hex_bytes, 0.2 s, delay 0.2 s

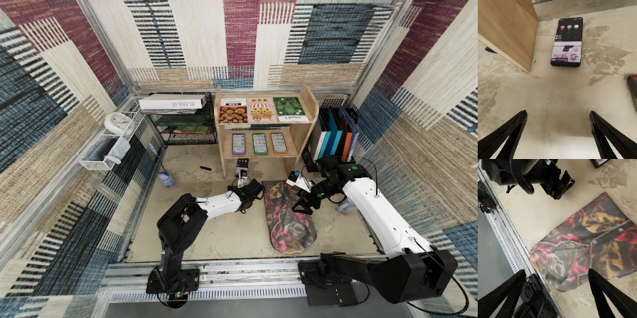R 235 610 266, -50 87 3, 51 27 82, 89. L -3 749 393, -13 72 68, 99 16 2, 89. Camera 799, -1 78 63, 100 1 0

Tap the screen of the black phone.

8008008008008008000008108077F98087F77F7000
